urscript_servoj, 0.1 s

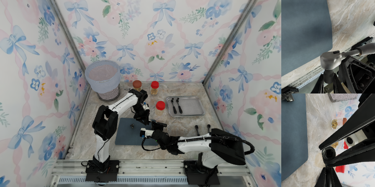R joints 69 89 32 25 47 -57, 246 -16 122, 89 27 -36, 39 -4 92, 10. L joints -33 114 94 -77 35 -19, 241 30 134, -41 -43 -81, -11 -86 51, 15. Camera -117 74 901, 63 0 -78, 0 -100 1
servoj([1.1971, 1.5454, 0.5568, 0.4389, 0.8215, -0.9958]) # right
rq_move(229) # right
servoj([-0.5810, 1.9830, 1.6434, -1.3375, 0.6103, -0.3325]) # left
rq_move(214) # left

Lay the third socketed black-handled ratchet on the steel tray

servoj([1.1937, 1.5481, 0.5537, 0.4491, 0.8150, -0.9954]) # right
rq_move(255) # right
servoj([-0.5790, 1.9753, 1.6341, -1.3495, 0.6125, -0.3407]) # left
rq_move(167) # left
